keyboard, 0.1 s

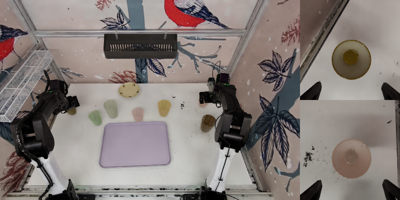R 353 774 639, -2 88 48, 100 0 3, 91. L -487 774 583, -23 88 42, 88 0 48, 91. Camera 881, 0 77 64, 100 0 0

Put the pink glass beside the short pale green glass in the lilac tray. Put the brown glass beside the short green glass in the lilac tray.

R> f5 w3 L> a2 f6 w3
